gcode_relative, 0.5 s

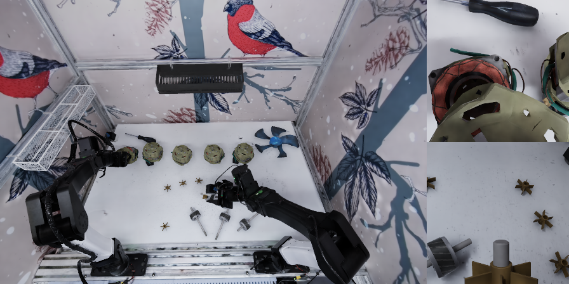R 219 -40 132, 20 82 -53, 97 -8 25, 44. L 420 375 138, 68 -14 -72, -14 -99 6, 81. Camera -121 -56 880, 64 0 -77, -2 -100 -1

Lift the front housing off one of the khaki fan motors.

T1 G91 G1 X0.0 Y0.0 Z0.0 A0.0 B0.0 C0.0 S0.0
T2 G91 G1 X-49.9 Y-25.7 Z-22.2 A0.8 B1.4 C1.5 S69.1
